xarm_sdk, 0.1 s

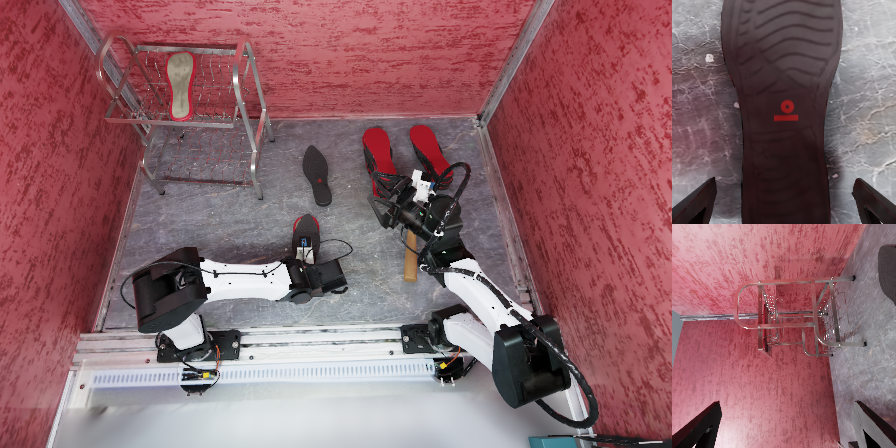R 304 -138 251, 71 71 -3, -3 -1 -100, 94. L 163 38 28, 43 0 -90, -3 -100 -2, 95. Camera -148 -24 955, 46 -2 -89, -4 -100 1
right.set_servo_cartesian([303.6, -138.1, 251.2, -91.7, 1.0, -45.1])
right.set_gripper_position(845)
left.set_servo_cartesian([162.8, 37.5, 27.6, -178.9, -25.7, -2.0])
left.set_gripper_position(846)

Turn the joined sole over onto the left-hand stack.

right.set_servo_cartesian([302.2, -136.7, 255.3, -90.9, 0.3, -44.3])
right.set_gripper_position(849)
left.set_servo_cartesian([163.0, 37.3, 27.8, -179.0, -25.8, -2.0])
left.set_gripper_position(850)
